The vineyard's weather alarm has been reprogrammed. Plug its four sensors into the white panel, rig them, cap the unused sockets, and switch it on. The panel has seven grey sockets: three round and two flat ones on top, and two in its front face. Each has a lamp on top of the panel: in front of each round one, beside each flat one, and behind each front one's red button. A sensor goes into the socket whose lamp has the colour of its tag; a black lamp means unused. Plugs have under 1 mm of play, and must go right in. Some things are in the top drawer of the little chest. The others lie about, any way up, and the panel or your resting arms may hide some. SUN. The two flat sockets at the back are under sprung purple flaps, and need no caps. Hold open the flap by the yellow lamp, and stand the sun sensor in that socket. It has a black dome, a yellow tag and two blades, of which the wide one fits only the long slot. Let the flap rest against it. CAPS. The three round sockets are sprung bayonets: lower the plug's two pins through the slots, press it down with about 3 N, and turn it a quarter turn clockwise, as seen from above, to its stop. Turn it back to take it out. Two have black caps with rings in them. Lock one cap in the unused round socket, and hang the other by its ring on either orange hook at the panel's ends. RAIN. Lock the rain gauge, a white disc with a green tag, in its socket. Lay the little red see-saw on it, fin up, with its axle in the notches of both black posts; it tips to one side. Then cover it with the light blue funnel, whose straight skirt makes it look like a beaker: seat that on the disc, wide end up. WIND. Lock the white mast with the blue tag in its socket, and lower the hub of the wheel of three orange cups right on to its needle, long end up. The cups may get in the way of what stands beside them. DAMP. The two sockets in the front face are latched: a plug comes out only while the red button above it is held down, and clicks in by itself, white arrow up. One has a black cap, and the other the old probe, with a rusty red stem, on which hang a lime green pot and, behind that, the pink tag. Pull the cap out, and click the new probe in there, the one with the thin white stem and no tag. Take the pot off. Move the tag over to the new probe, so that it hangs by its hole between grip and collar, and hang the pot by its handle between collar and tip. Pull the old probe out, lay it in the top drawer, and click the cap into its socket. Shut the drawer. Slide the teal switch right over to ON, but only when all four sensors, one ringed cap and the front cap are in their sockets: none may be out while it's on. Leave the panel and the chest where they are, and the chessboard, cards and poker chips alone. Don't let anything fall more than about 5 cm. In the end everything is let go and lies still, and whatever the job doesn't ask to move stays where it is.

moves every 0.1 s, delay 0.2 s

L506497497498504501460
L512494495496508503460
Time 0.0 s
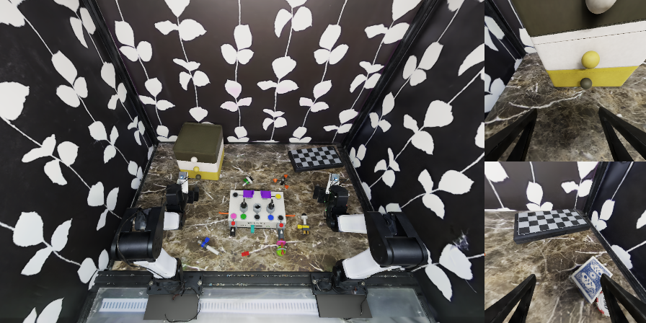C551 R605701377528541587596487476093 L435703379493545589599514501093

L523488491494514505478
L531482489493519506500
L535480488492523507500
L536482487490524508500
L536486484488525508500
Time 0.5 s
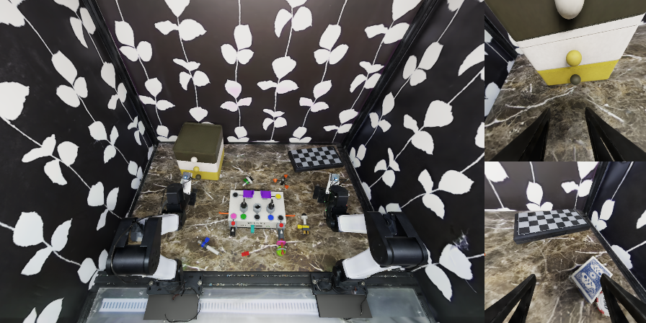C551 R605701377528541587596487476093 L441701375501550587598518488053

L537488482486525509500
L536489480486525508500
L536488479487525508500
L535488478487525508500
L535487477487525508500
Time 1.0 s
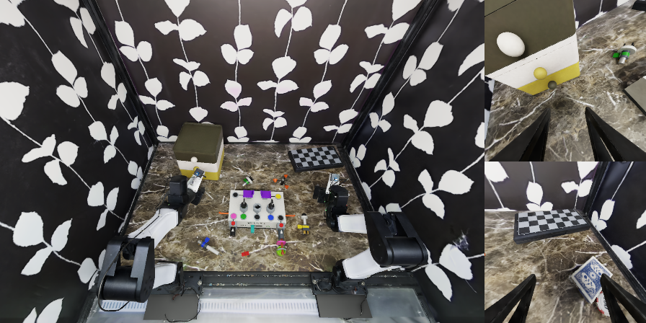C551 R605701377528541587596487476093 L453694371519561577588524459053

L535484477487525508500
L535484477488525508500
L534485476487525508500
L533489475486524508500
L532491474485524508500
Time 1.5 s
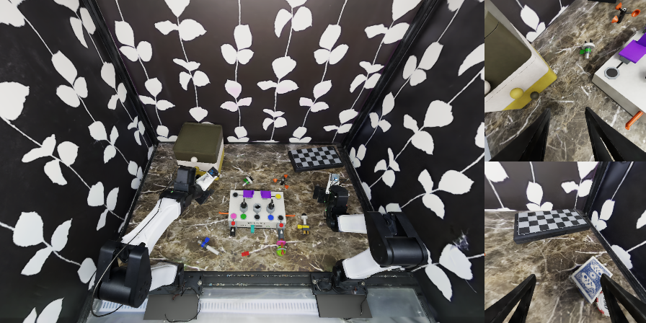C551 R605701377528541587596487476093 L467686366533573560569525432053

L531491473485524508500
L531490473485524508500
L531489473485524508500
L530488472485524508500
L528488471485523507500
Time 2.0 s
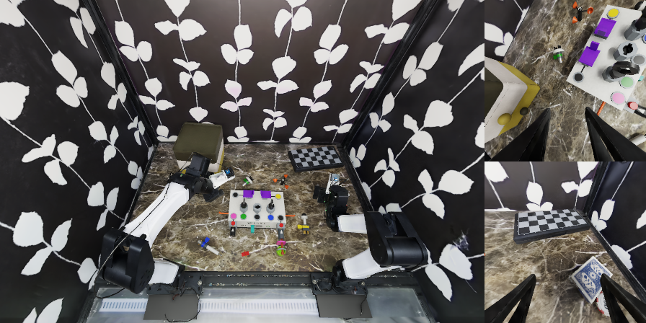C551 R605701377528541587596487476093 L480681360539583539544520412053

L518493476488517505500
L516495476489516505500
L515496477489515505500
L518494480490515504500
L513495484491511503500
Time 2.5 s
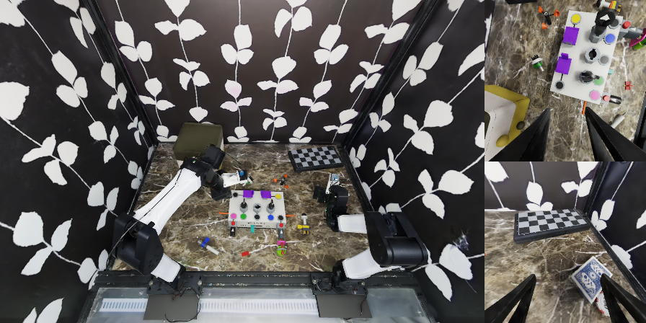C551 R605701377528541587596487476093 L489677354538590520521512403053

L509498484492510502500
L508499485492509502500
L510498486493509502500
L511497487493509501500
L510498488493508501500
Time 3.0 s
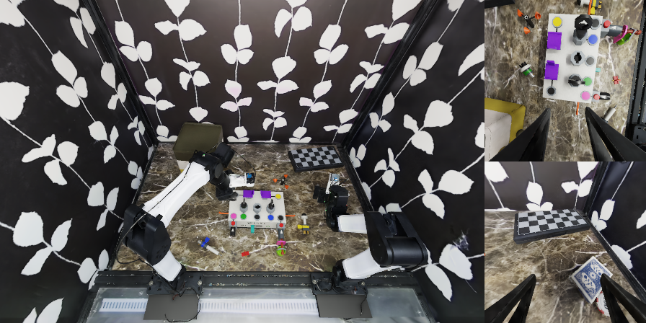C551 R605701377528541587596487476093 L494676351535593509508507401053

L509498488493508501500
L509498488494507501500
L506498489494505500500
L504498490495504499500
L502498492496502499500
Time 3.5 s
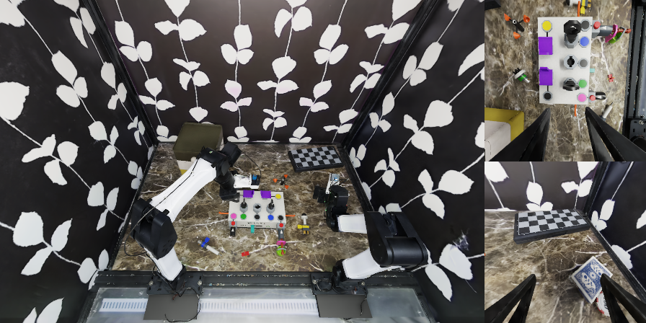C551 R605701377528541587596487476093 L498676350533594503500503400053

L502498493496502499500
L502498494496502499500
L502498494496502499500
L502498495497502499500
L502499496
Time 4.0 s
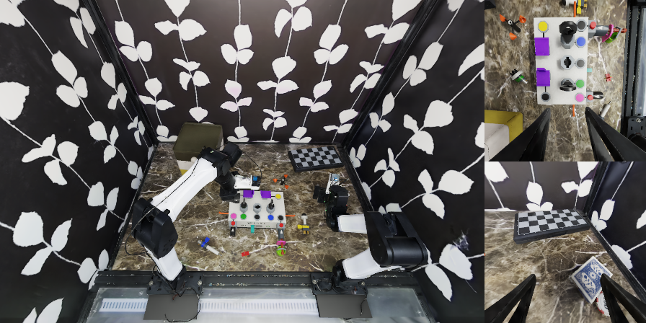C551 R605701377528541587596487476093 L498675348533594500498501400053

L501499497
hold
hold
hold
hold
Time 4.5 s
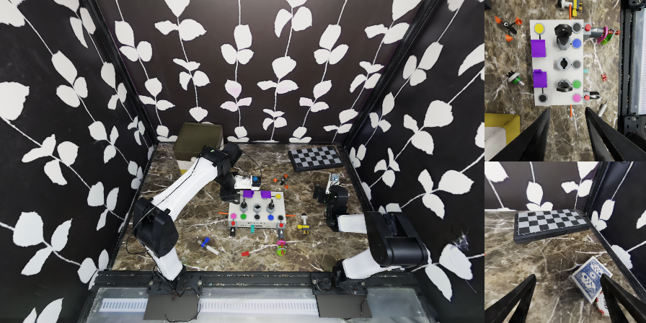C551 R605701377528541587596487476093 L498675347534594498497499400053

hold
L505505505502499499500
L510510508503499498500
L515519509503499498500
L515526508
L512527506
L509524505501497499500
L506519504501497499500
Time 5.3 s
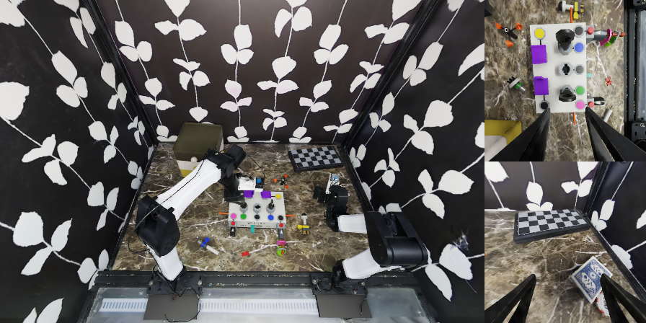C551 R605701377528541587596487476093 L502679348535594499495501400053

L505516503501497500500
L504513503
L503514502
L501516500
L499516499499498502500
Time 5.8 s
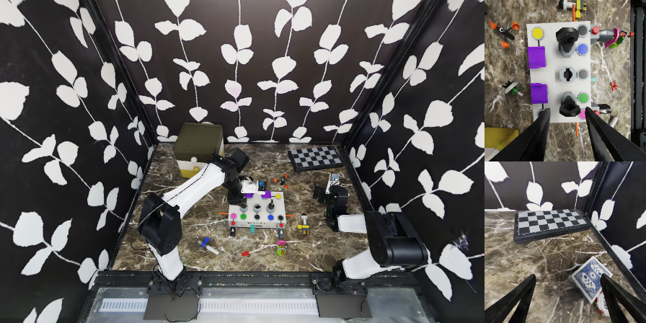C551 R605701377528541587596487476093 L505685349536593499495501400053

L499515499499498502500
L498512500499498502500
L498510500499498502500
L497508500499498502500
L497507500500497502500
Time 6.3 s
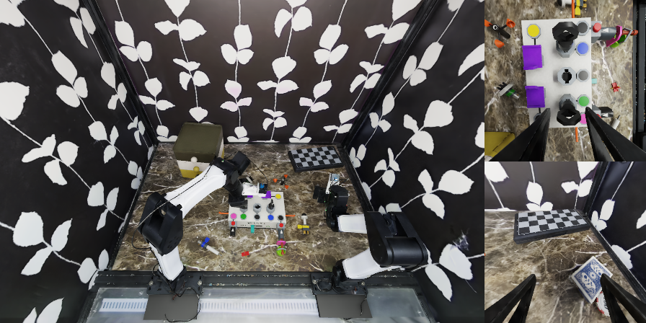C551 R605701377528541587596487476093 L506688348536593498495500400053

L497506500
L497506500
L497505501500498501471
L498502502501499501471
L498501502501499501484
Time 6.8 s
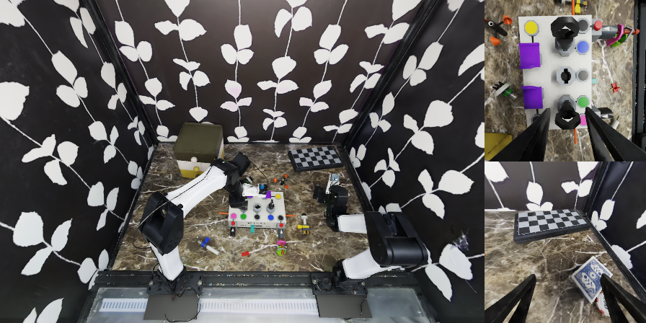C551 R605701377528541587596487476093 L506689348535594498496499400046

L498500502501499501491
L498500502501500500491
L498500502501500500491
L499500501
hold
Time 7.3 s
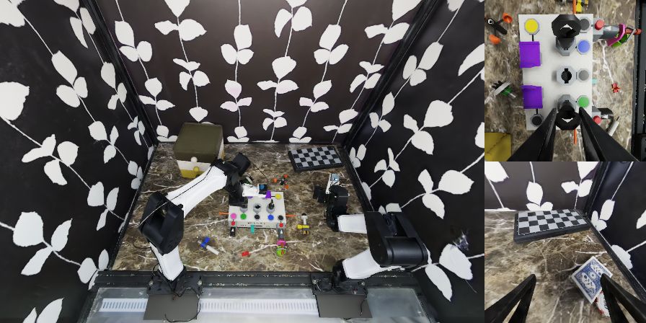C551 R605701377528541587596487476093 L506689348535594498497499400034

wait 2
L499499501501493500490
L499499501500485500490
L500499502500478500490
L500499502500474500490
L500500502499473500490
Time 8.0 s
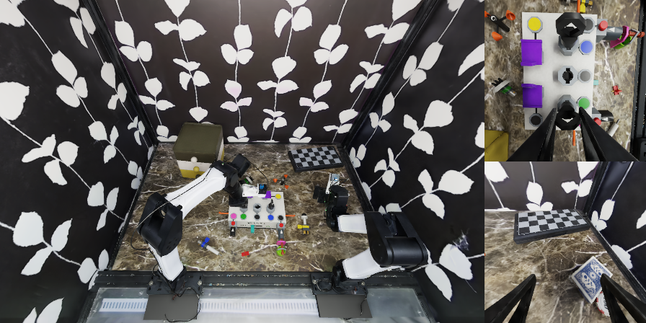C551 R605701377528541587596487476093 L505690348535594501503499400034

L500499502499472500490
L499500502499471500490
L500500502499471499490
L499500502499471499490
L499500502498471499490
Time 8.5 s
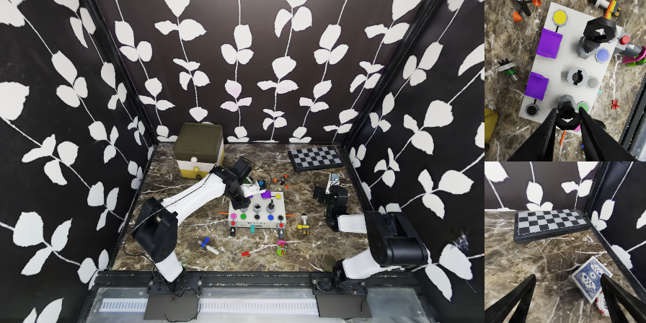C551 R605701377528541587596487476093 L505690348532594512533501406034

L500500502498471499490
L500501501498471499490
L500501501499471499490
L500501501499471498490
L500501501499471498490
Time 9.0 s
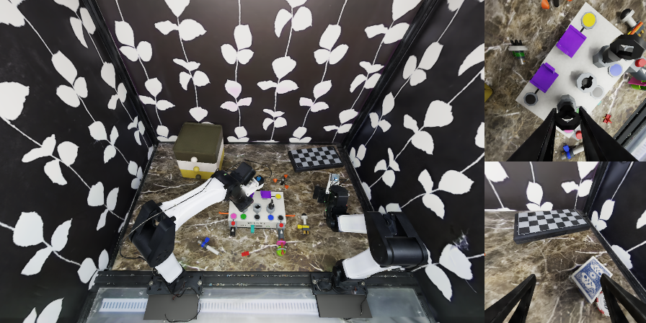C551 R605701377528541587596487476093 L505690349526594522562501422034

L500501501499471498490
L500501500499471498490
L500501500498471498490
L500502500498471498490
L500502501498471498490
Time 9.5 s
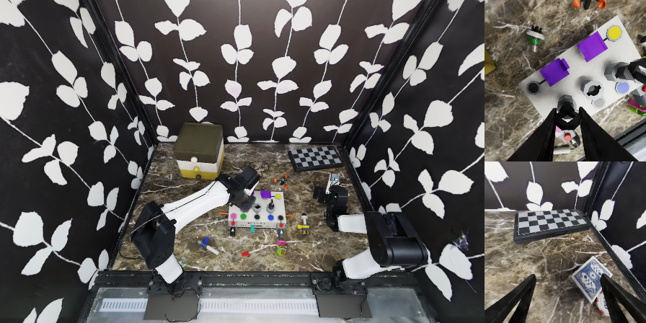C551 R605701377528541587596487476093 L505690349518594530584501446034

L501503500497471499490
L501503500497471500490
L501503500497471500490
L501503500498471499490
L501503500498479499490
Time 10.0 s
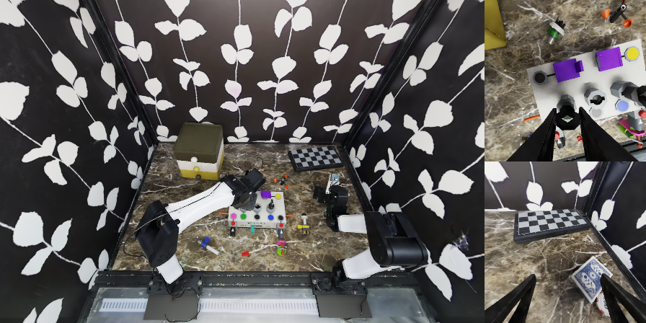C551 R605701377528541587596487476093 L504690349508594534597500477034

L502503500498486499490
L502503500498493500490
L502504500498496500490
L500500500500500500490
hold
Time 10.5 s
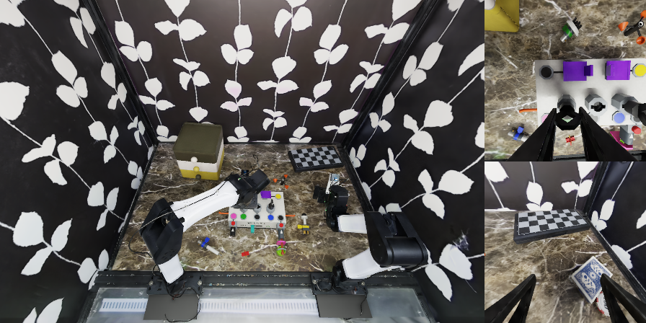C551 R605701377528541587596487476093 L504690349502594535600499497034

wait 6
L498493498499500501490
L496487497
L498479498
L500475500500500500490
L500480500
L500487499
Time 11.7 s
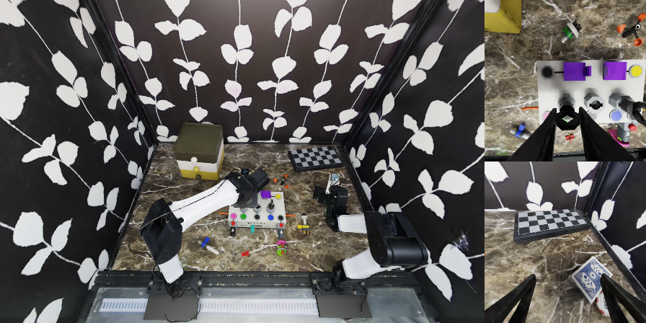C551 R605701377528541587596487476093 L504687349502594535600499497034

L498495498
L498496498
L491495497499504502490
L484495495498509503490
L473495491497516504490
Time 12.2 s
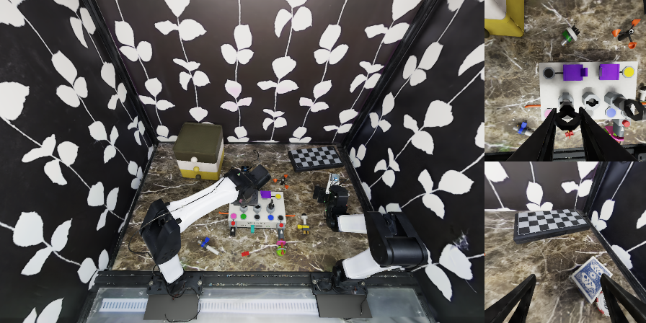C551 R605701377528541587596487476093 L504684349502594535600499497034

L464495487496521505490
L460493485496525506490
L462493485496528506490
L464496483495530506490
L463498482494530507490
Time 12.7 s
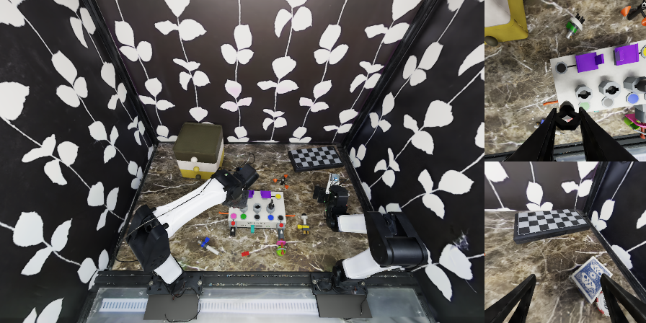C551 R605701377528541587596487476093 L493683347502595531597506477034

L464499482494531507490
L465499482495531506490
L468501483495531505490
L471503484495531504490
L478506487495531502490
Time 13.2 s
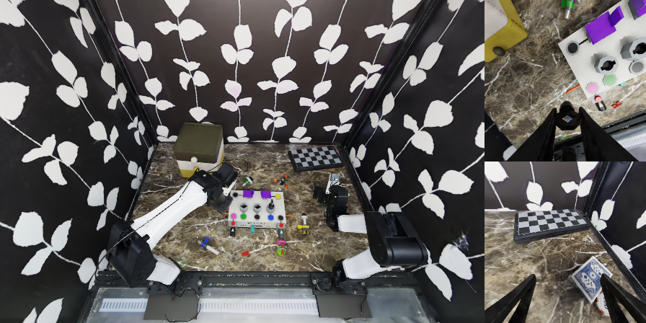C551 R605701377528541587596487476093 L478683343502597525584512447034

L482510489495532501490
L488513492496532498490
L492514495497532496490
L500516499498531493490
L505517503499531490490
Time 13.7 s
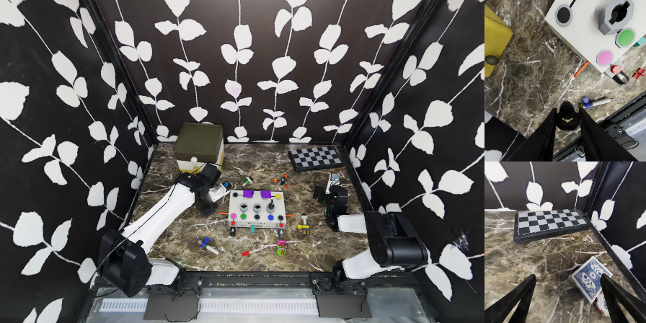C551 R605701377528541587596487476093 L468687340504599517560511421034

L511521506500531488490
L514525509499531487490
L517528509498531486490
L518525510499529486490
L516517507500522487490
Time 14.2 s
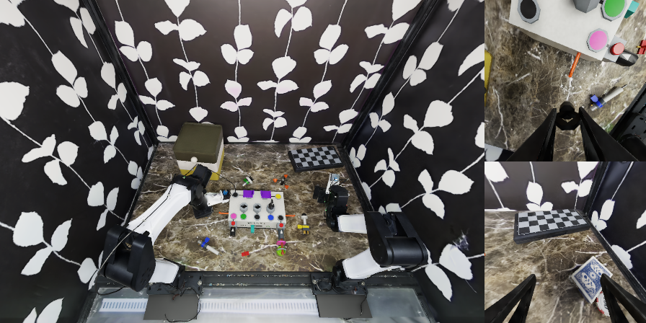C551 R605701377528541587596487476093 L467696341516598509531504405034

L516513505500519488490
L515511503499516489490
L514512502498514489490
L512509501498512490490
L513504500499508491490
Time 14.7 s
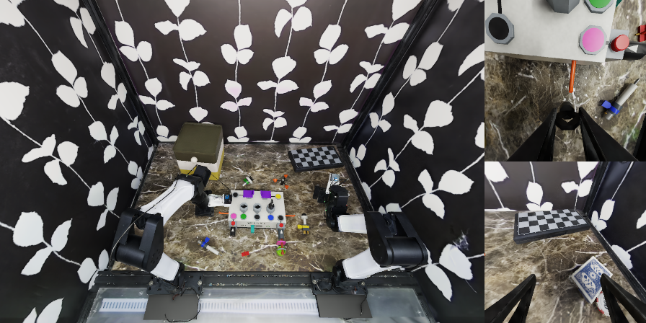C551 R605701377528541587596487476093 L470704344526597502506501400034

L514501499499506492490
L516499498499504493490
L517500497498503494490
L515499497498502494490
L512498497498501494490
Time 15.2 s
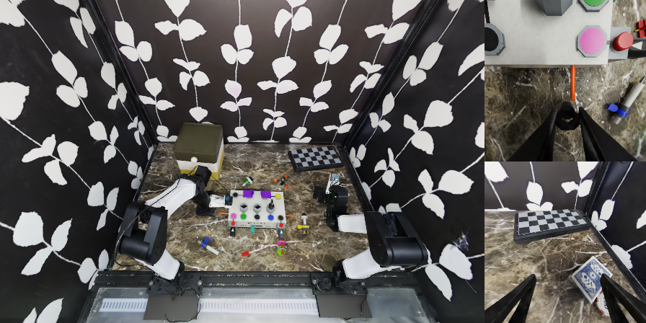C551 R605701377528541587596487476093 L472706345529596500498501400034

L509497498498500494490
L509497498498500495490
L509497497498500495490
L508497498498500495490
L507497498498500495490
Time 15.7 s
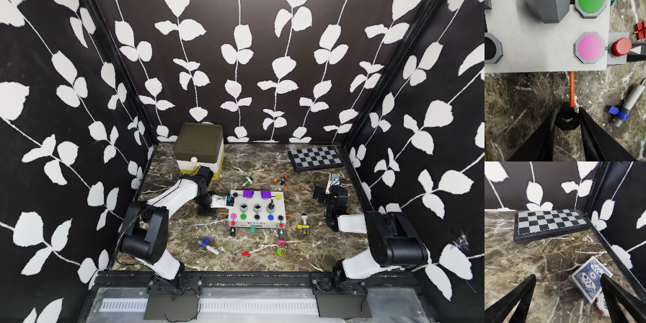C551 R605701377528541587596487476093 L473707345530595500496501400034

L505498499498499497490
L503498499
hold
hold
hold
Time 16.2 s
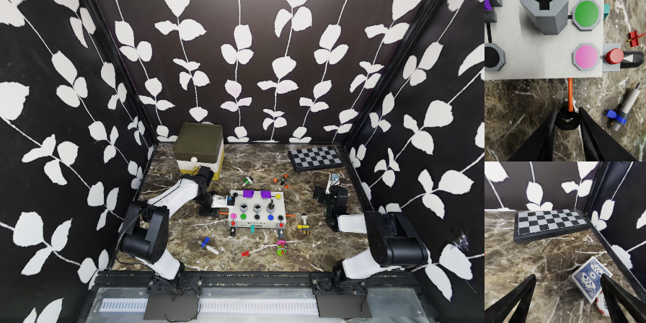C551 R605701377528541587596487476093 L475706345534594498496499400034

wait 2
L501500500
L502500499
L503500499
L504500499
L504500499
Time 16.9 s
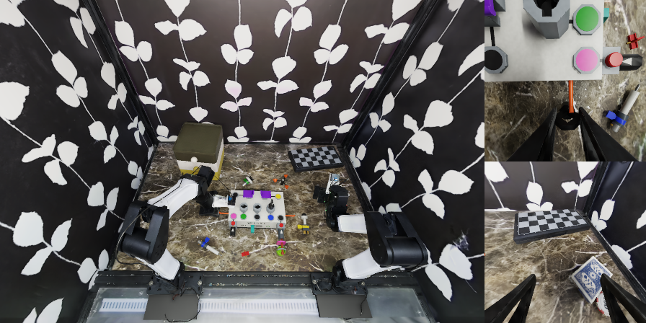C551 R605701377528541587596487476093 L476706345534594498497499400034

L503500500
L503500500
L503500500
L506501501
L507501501
